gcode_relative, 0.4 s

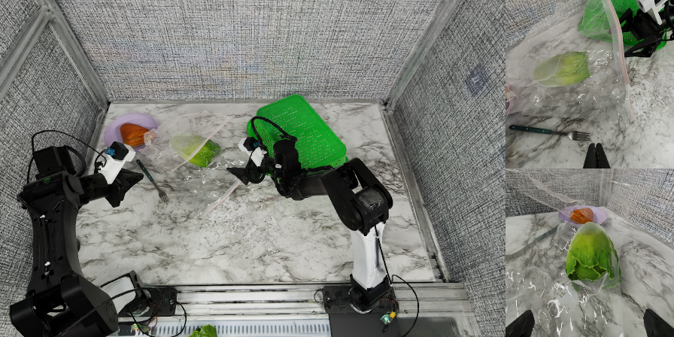R 412 39 105, 42 87 -24, 90 -42 5, 90. L 276 295 225, 57 -59 -57, -72 -70 1, 0. Camera -106 13 894, 52 -2 -85, -2 -100 2

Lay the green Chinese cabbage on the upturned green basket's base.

T1 G91 G1 X0.3 Y-0.9 Z-1.9 A-0.1 B0.3 C0.0 S90.3
